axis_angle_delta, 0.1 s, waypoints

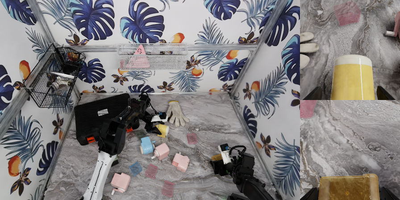R 235 -321 17, 68 14 -72, 21 -98 1, 82. L 419 -20 59, -24 -74 -63, -96 30 1, 71. Camera -96 56 872, 67 -1 -74, -2 -100 0

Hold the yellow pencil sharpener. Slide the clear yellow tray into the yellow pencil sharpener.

right position: 0.0 0.0 0.1; rotation: -0.33 -0.91 -0.26 0.6; gripper: 7.8
left position: 0.0 0.1 0.0; rotation: 0.83 -0.23 -0.51 0.1; gripper: 6.7
